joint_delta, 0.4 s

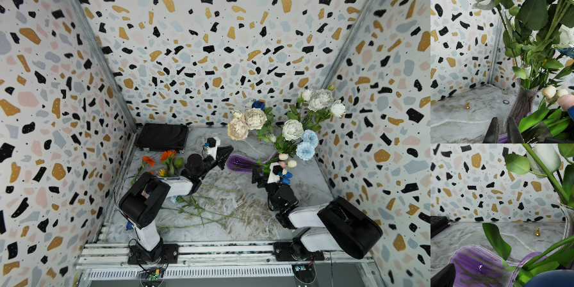R joints 32 80 8 74 21 5, 317 -183 176, 98 17 4, 18 -98 -10, 93. L joints -36 101 46 64 22 -17, 363 -23 257, 54 -82 17, -83 -50 23, 6. Camera -130 61 881, 64 -2 -76, -2 -100 1

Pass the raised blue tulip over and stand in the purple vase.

R344423450472337490501 L435661621651429461499
